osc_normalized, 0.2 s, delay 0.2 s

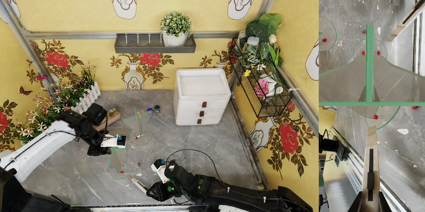R 78 -47 90, 4 77 -64, 41 -59 -69, 25. L 221 130 171, -2 -31 -95, -100 7 0, 5. Camera -138 -71 894, 64 -2 -76, -2 -100 1

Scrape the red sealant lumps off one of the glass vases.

[0.021, 0.035, 0.000, -0.036, 0.018, -0.002, 1.00, 0.001, 0.001, -0.014, 0.000, 0.000, 0.000, 1.00]
